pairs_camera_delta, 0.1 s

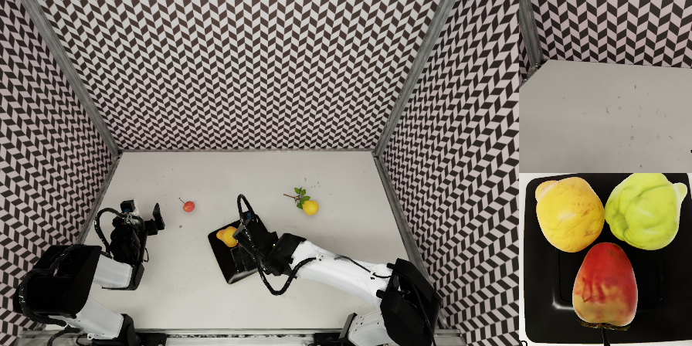R -20 226 813, -27 17 95, 90 -30 31, 92. L -384 119 905, -16 -66 73, 99 -13 10, 92. Camera 886, 0 -64 -77

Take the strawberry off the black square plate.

R: position x=-2 y=+6 z=+3 rotation rx=-1.1 ry=+2.2 rz=-2.0
